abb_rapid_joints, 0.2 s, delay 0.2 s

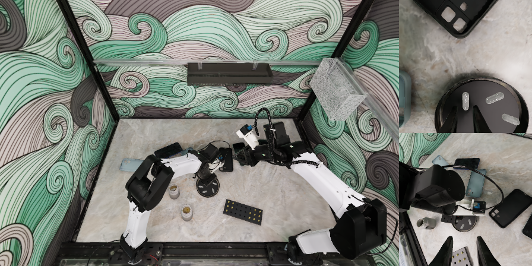R joints 19 82 68 -38 -34 -7, 313 -92 235, 31 70 -64, 70 -62 -34, 29. L joints -40 116 75 -34 3 10, 316 20 28, 18 -21 -96, -78 -63 -1, 20. Camera -135 62 908, 64 0 -77, 0 -100 0
T_ROB_R: MoveAbsJ [19.4,81.7,68.2,-37.8,-34.4,-7.4], vmax, fine, tool0;
T_ROB_R: g_MoveTo 29.1;
T_ROB_L: MoveAbsJ [-40.4,115.9,75.2,-34.1,2.7,9.7], vmax, fine, tool0;
T_ROB_L: g_MoveTo 20.4;

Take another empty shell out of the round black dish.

T_ROB_R: g_MoveTo 29.9;
T_ROB_L: MoveAbsJ [-40.4,116.8,75.2,-34.0,2.7,9.7], vmax, fine, tool0;
T_ROB_L: g_MoveTo 21.2;
